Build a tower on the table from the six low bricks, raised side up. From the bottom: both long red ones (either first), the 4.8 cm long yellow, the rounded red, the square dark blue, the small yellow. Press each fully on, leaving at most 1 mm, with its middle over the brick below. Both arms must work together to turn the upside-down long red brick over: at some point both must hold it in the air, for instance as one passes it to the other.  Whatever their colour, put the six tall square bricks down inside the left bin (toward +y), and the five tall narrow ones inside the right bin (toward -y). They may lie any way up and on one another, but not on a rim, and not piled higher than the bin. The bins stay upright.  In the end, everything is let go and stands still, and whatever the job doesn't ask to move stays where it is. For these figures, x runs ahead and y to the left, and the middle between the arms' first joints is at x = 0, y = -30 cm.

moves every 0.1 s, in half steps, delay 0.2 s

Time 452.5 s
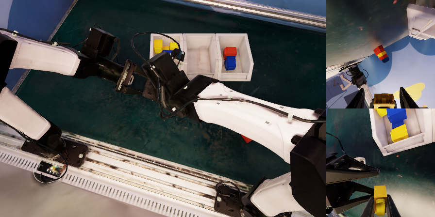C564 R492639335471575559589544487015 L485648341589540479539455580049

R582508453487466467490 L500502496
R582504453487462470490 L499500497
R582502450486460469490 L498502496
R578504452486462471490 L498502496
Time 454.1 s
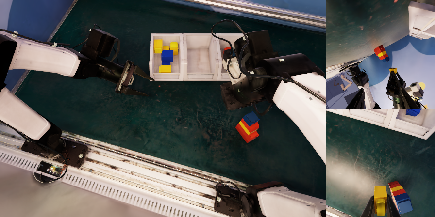C564 R547636322500595531596491527015 L485648340589540479539455580049

R545494466483460490490 L475486504497500501500
R535504467483464493490 L449474508
R520508472486472497490 L455476507
R505516475486478501490 L466458504
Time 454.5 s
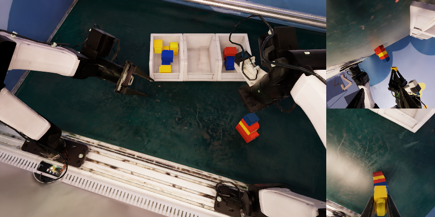C564 R558634319504597525591486540015 L482647341589542480539456581049

R493522475485482503490 L480450498497508498500
R492526477484488504490 L483440497496508495500
R492526474485490505490 L484442500496506495500
R492524474485492505490 L484452496496506495500
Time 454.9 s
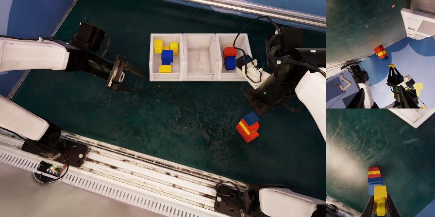C564 R560636318505598521588486545015 L478642342588543481539456581049

R493522473487492506490 L490466494495506497500
R493524473485494505490 L492468498496504495500
R492526470485494505490 L495466501497504494500
R492528470484494507490 L495462504499504493500
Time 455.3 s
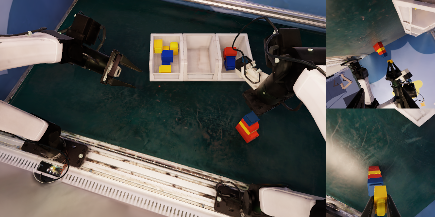C564 R560637318505598519588487546015 L476638342588543479540457581049

R491530467484494507490 L497460505500504491500
R493530468484494507490 L497460505502504492500
R490528469484494507490 L498464503500504491500
R491524472487494506490 L498468503499502493500
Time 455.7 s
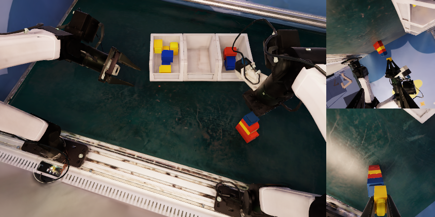C564 R561639318505599516588488546015 L475636342588543479540457581049

R490520473489492507490 L500474504499502493500
R490516473490494506490 L501476503499502493500
R490516473490494506490 L500478504499502493500
R489516475490494506490 L500478504499502493500
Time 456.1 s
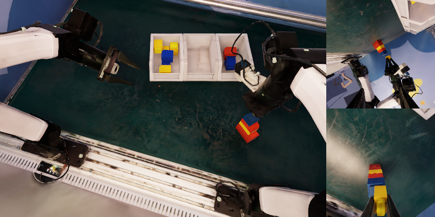C564 R561640317505599514588489546015 L475635342588543479540457581049

R490512478492494507490 L502480504499502493500
R491506483494494506490 L502488501
R493502492498496503490 L501494498
R496498495
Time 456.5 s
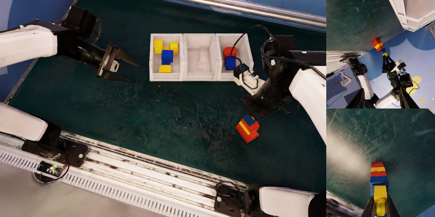C564 R560642315504599510587492548015 L475632343589540479540455580049

R499496497
R498496499
hold
hold
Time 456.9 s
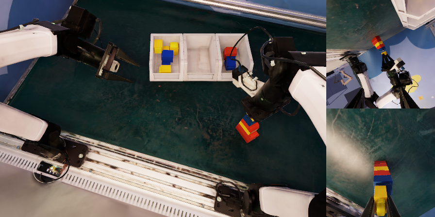C564 R560642314503600510587493549015 L475632343589540478540456580049

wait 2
R494494503503498499490
R489488507506496501490
R490484510507496499490
R489484512507496499490
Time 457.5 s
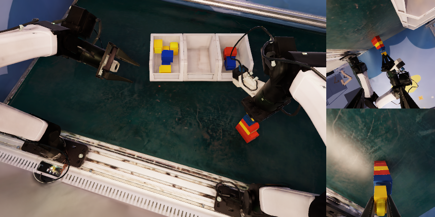C564 R560642314503599511587493549015 L475632343589540478540456580049

R495490509504498500490
R501494505503502499490
R505498503502504501490
R507500499500504500490
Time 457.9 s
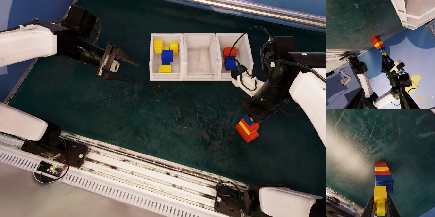C564 R559641314502599512586492550015 L475632343589540478540456580049

R508504498498504499490
R507506495
R507510495496504500490
R505514499493504501490
R504516500493504501490
R502520501490502501490
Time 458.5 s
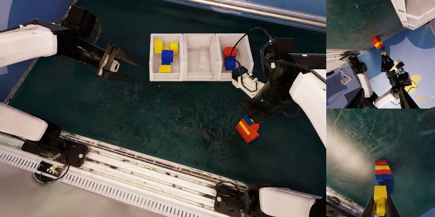C564 R559642313502599510587493549015 L475632343589540478540456580049

R502522501488502500490
R503522502488502500490
R503518502490508501490
R503512502493514501490
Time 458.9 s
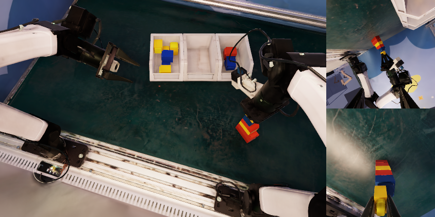C564 R559644313502600506587495550015 L475632343589540478539456580049

R502510501495502501490
R503512499494486499490
R502514497491494500490
R501520494490504501490
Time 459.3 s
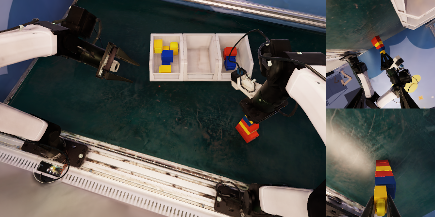C564 R559645313502600505587496549015 L475632343589540478539455580049

R501520494490506501490
R501518494490504501490
R501516494491502500490
R501514494493502501490
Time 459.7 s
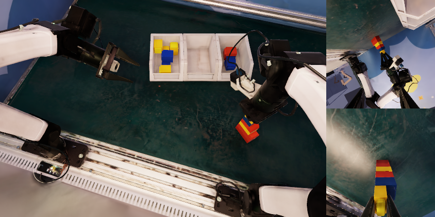C564 R559646313502600504587496550015 L475632343589540478539455580049

R502514492493502501490
R501514494493502501490
R501514494493502501490
R501514494493502501490
R501512494493502501490
R501512494494502499490
R501512494494502499490
R501512494494502499490
R501512494493502501490
R501512494493502501490
R501512494494502499490
R501504498496502500519
R499498502497500501519
R499498502497500501516
R500490504
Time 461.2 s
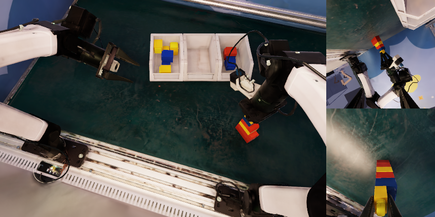C564 R559647313502600501587498550032 L475632343589540478539455580049

R499474502
R499462497502500501500
R500440500
R499422506
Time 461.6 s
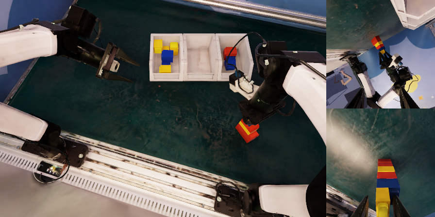C564 R559647311501600499587499550032 L475632343589540478539455580049

R500426509509500500500
R500438509507500499500
R499458502
R499470502
